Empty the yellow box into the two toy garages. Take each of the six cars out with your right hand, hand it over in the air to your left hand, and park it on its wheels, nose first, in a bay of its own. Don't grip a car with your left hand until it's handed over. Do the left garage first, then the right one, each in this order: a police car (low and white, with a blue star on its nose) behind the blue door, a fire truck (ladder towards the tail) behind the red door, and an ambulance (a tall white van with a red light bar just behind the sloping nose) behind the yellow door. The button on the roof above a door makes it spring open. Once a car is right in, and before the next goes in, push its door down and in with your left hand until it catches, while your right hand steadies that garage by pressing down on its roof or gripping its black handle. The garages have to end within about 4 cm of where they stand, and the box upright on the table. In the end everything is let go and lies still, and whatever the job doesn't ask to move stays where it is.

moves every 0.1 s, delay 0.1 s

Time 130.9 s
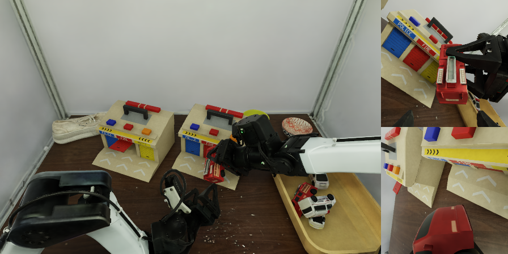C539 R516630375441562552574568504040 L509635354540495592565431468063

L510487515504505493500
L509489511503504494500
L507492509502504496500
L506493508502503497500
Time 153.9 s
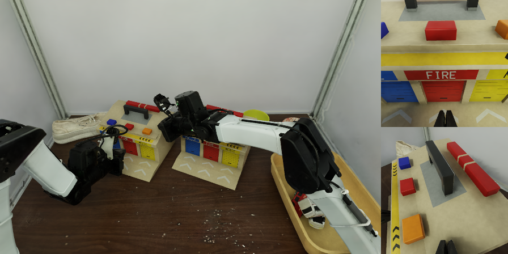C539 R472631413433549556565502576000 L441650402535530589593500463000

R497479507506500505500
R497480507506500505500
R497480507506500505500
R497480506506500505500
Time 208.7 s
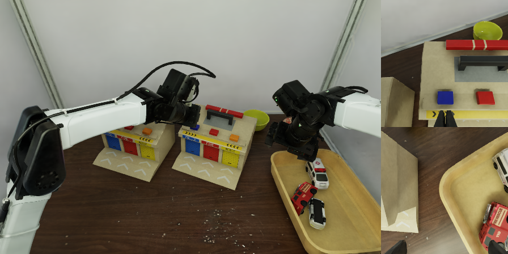C539 R569627379503592539589515457079 L500616411534560572591498459000

R540536471481516497500 L506516518495499504500
R530532475484513497500 L500519512495499505500
R525530475485511498500 L496520506494499505500
R522527477485510498500 L494520501494500505500
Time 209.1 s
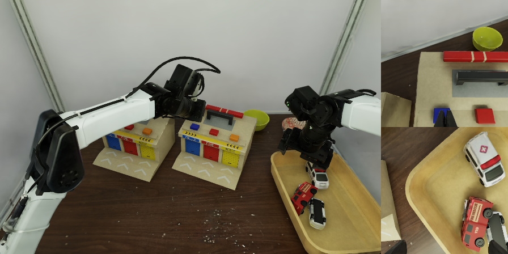C539 R579631376509595529583509444079 L503616416533560572591498460000

R523527478485510498500 L496517499495500505500
R522526478486509497500 L497516500496500504500
R518526478486508497500 L497516500496500504500
R516526478486507497500 L497515501497500504500
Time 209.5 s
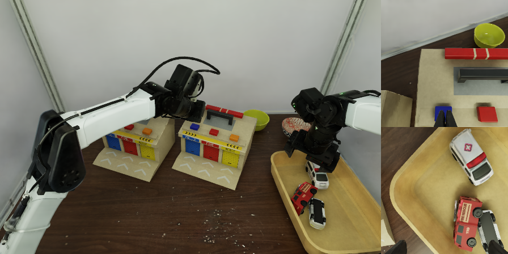C539 R583633374510596525579507439079 L503617416533562571591498459000

R516524479487507498500 L497512500498500503500
R516525480487507498500 L498505500
R516525479487507498500
R513523480487506498500
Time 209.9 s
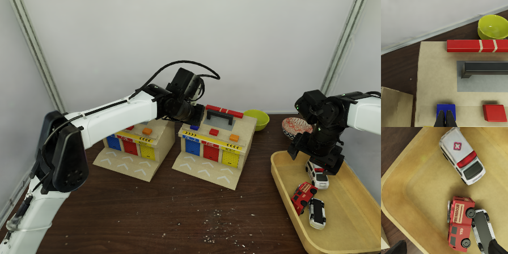C539 R586634373511597522577505436079 L502621416531565570591500459000

R510522481488505498500
R508521482489504498500
R507521483489503498500
R507521483489503498500
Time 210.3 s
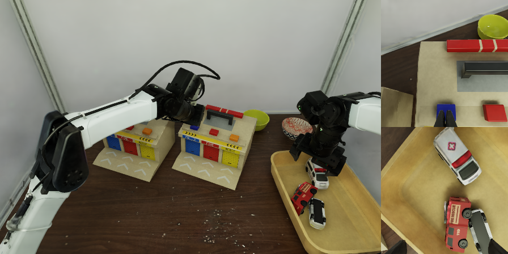C539 R587635373511597520576505435079 L502621416531565570591500459000

R507520483489503498500
R506519485490503498500
R504514489492502498500
R502510494495501499500
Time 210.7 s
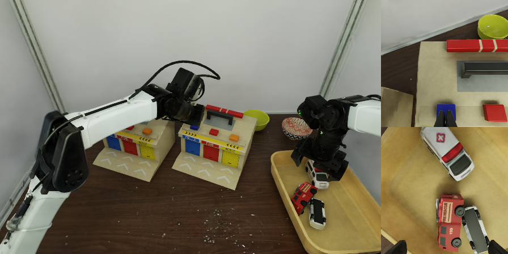C539 R589639369513598513574499433079 L502621416531565570591500459000

R500504498
hold
hold
hold
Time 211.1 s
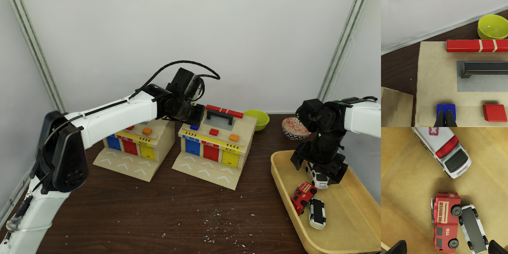C539 R589640369514598511574497433079 L502621416531565570591500459000

R503506488500493503481 L501511501501500499500
R506512475500487506481 L501522501502500498500
R506510476500487506486 L501520501
R504505476503483508500 L502510502503500497500
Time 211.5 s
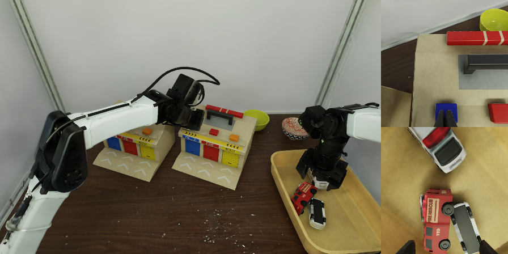C539 R592645360511599505577495436061 L502630415530567568591501459000

R501504481506479510500 L504495504505501496500
R501506483504481508500 L501499501502501498500
R501505483504481508500 L501503500
R499504488505481508500 L500507499
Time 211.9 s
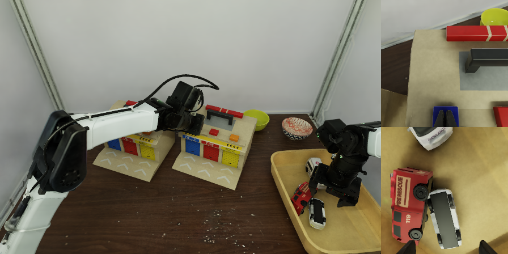C539 R594647353503600507584501446061 L503630417532563571591500459000

R499514487504482508500 L499511498
R499519490504484507500 L498516496
R495522501505488505500 L497516496
R494522509506491504500 L497516496497500502500
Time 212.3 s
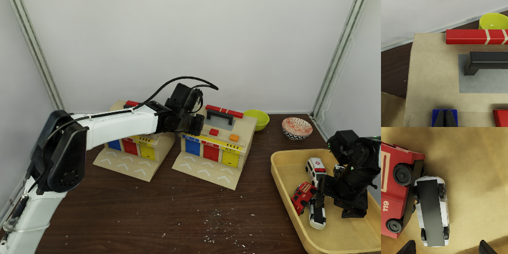C539 R596652347497600505589505455061 L503630417534560573591498459000

R494519514507493503500 L497516496496500503500
R494516515506495502500 L497516495496500503500
R495512514506496501500 L497516495496500503500
R496509513506496501500 L496516495496500503500
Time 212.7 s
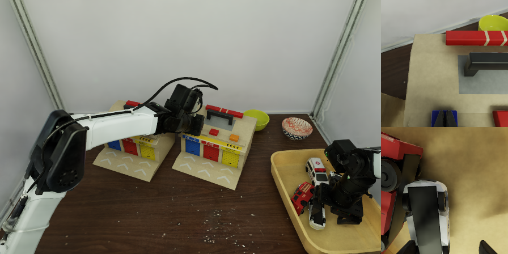C539 R595659347495600506591507458061 L503630417534559573591498459000

R496508512505496501500 L496516495496500503500
R496509510505497501500 L496516495496500504500
R495509509504496501500 L496515495495500504500
R496509508504497501500 L496515495495500504500
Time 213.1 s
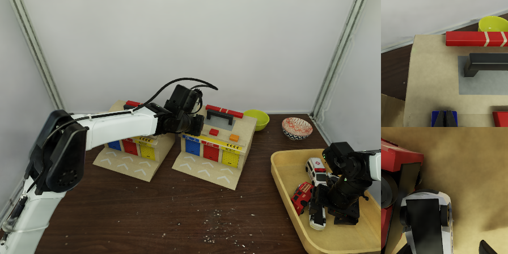C539 R595662348495600507591508459061 L503630417534558574591498459000

R496506508504497501500 L496515495495500504500
R496503508504497501500 L497514495496500504500
R496500508504497501500 L497513496496500503500
R496499507504497501500 L498511497497500503500
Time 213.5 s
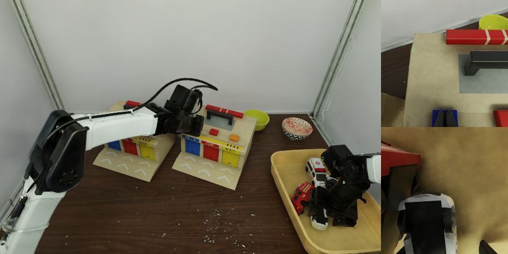C539 R595664349495600508591508459061 L503631417534560573591498459000

R497499506503497501500 L498509498
R497499506503497501500 L499508498
R497499505502497501500 L499508499
R497499504502498500500 L499507499
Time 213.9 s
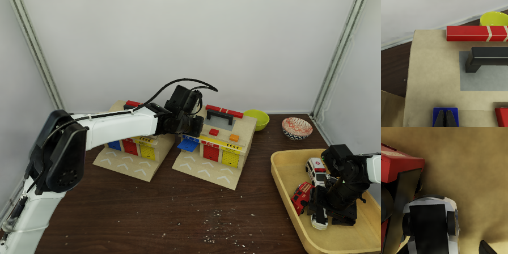C539 R595664350494599509591509459061 L503631417533560573591499459000

R498499502 L499507499
L499506500
L499506500
L500506500
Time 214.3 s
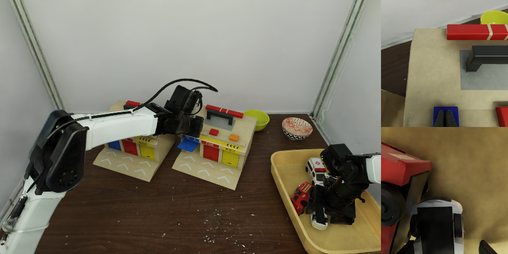C539 R594664350494599510592510461061 L503631416533560572591499459000

L500505500
L500505500
L499505500
L500505500
L500505500
L500505500
L499505500
L499505500
R500500500500500500460 L500499501
R500500500500500500460 L501493502
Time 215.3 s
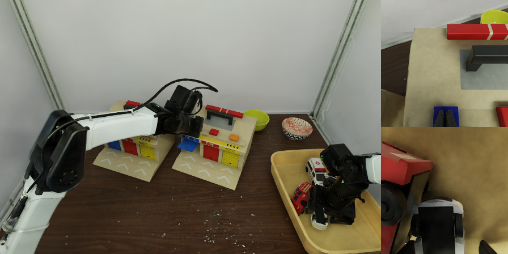C539 R594664350494599510592510461054 L503631416533561572591499459000

R500500500500500501460 L500490502
R500500500500500501462 L500488501
R500500500500500500462 L501486501
R501500500500500500462 L501486501
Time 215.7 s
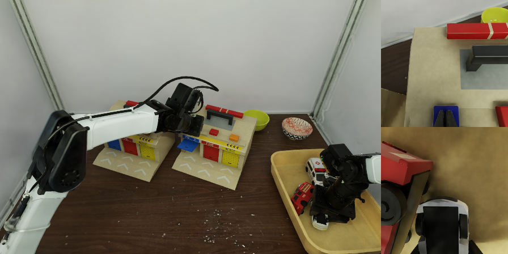C539 R594664350494599510592510461039 L502631416532563571591500459000

L502485502
L502486503502500497500
R500488500 L503485504503500497500
R500476500 L503485504503500496500
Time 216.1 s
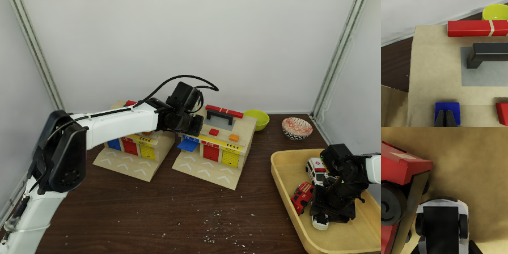C539 R594664350494599510592510461039 L502630416531565570591501459000

R499463500 L504484504504501496500
R499453504 L505483504504501496500
R497453505 L505482504504501496500
R497458500 L505481504504500496500
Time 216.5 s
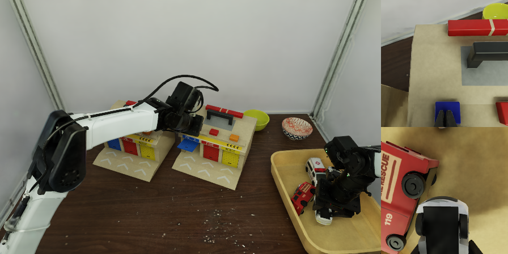C539 R594655351494599512592511461039 L502631416531565570591501459000

R496463497497500500490 L505480504504500496500
R495463496497500500490 L505479505504500496500
R494463498 L505479505504500496500
R495466499 L505478506504500495500
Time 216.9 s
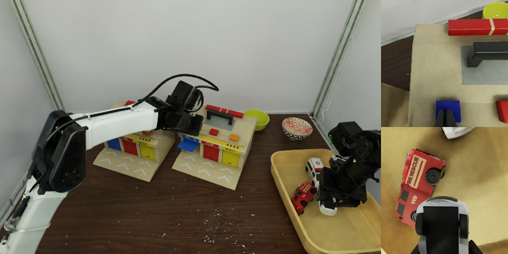C539 R592643351493599511592510463039 L502630415530566569591501459000

R496470499 L505478506505500495500
R497475499 L506478506505501495500
R497478500 L507477506506501494500
R497481501 L507477506506501494500
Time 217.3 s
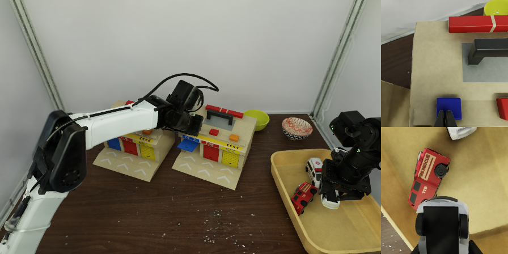C539 R591637350493599510592510463039 L501630415529567568591502459000

R497482502 L507476507506500494500
R497483502 L507476507506500494500
R497482503 L507475507506500494500
R497483503 L508473508507500493500
